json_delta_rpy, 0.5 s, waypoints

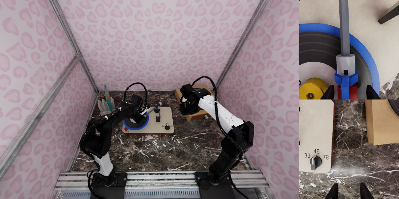R 352 -173 192, 24 2 -97, 9 -100 0, 29. L 357 129 103, 22 -25 -94, -74 -68 1, 43. Camera -115 61 888, 65 0 -76, -1 -100 -1

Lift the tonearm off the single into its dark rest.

{"right": {"position": {"x": 0.5, "y": 0.8, "z": -0.5}, "rotation": {"roll": 0.6, "pitch": -0.1, "yaw": -0.3}}, "left": {"position": {"x": 2.7, "y": 0.9, "z": -2.8}, "rotation": {"roll": -0.2, "pitch": -0.5, "yaw": 1.5}, "grip": 0.40}}
